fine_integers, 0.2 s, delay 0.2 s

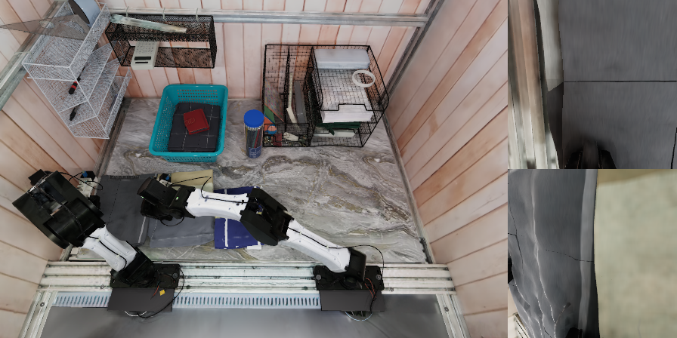R 208 339 21, 18 68 -71, 2 -73 -68, 9. L 203 514 21, 22 -1 -98, 3 -100 1, 9. Camera -182 -14 909, 53 0 -85, 1 -100 1
20771,33859,2080,-23781,584,-2304,907,20341,51438,2063,31104,511,3492,881

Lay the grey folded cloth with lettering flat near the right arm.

20601,33354,476,-24174,713,-2203,0,19976,50773,1185,30866,483,3061,0
